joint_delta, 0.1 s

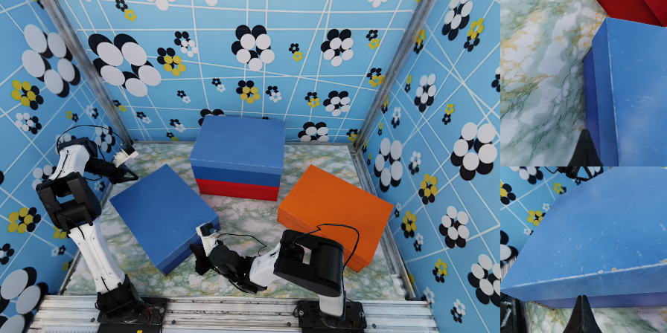R joints 74 107 38 51 13 31, 170 132 98, 48 82 -30, 70 -57 -43, 0. L joints 27 131 117 -78 38 69, 439 408 118, 25 -57 -79, -70 -67 26, 0. Camera -120 -68 873, 64 2 -77, 2 -100 -1

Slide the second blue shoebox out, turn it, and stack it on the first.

R499574478588495500500 L498494459560500496501
